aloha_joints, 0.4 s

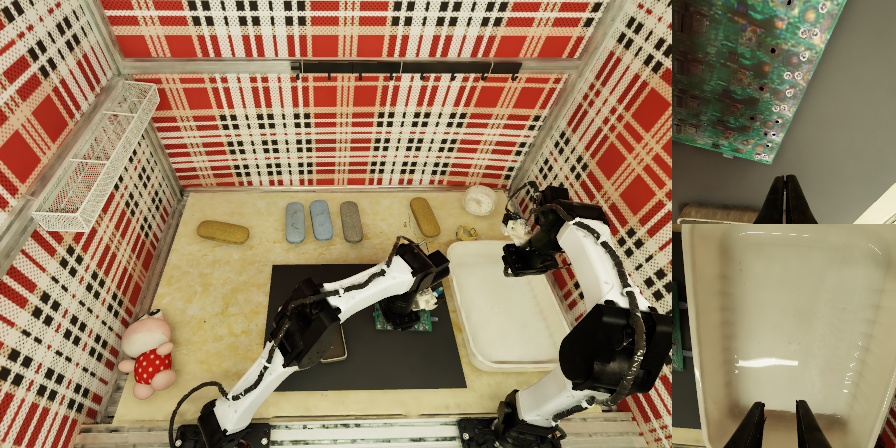R joints -12 92 86 -74 -2 -17, 314 -361 174, 16 2 -99, 9 -100 0, 20. L joints -58 137 125 -81 -1 15, 241 -78 64, -3 5 -100, -96 -29 2, 3. Camera -128 80 895, 64 -3 -77, -2 -100 1
[-1.010, 2.393, 2.176, -1.408, -0.011, 0.262, 0.04, -0.218, 1.612, 1.493, -1.299, -0.043, -0.305, 0.21]

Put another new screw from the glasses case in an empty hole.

[-0.998, 2.411, 2.138, -1.360, -0.035, 0.277, 0.00, -0.218, 1.612, 1.493, -1.299, -0.043, -0.305, 0.22]
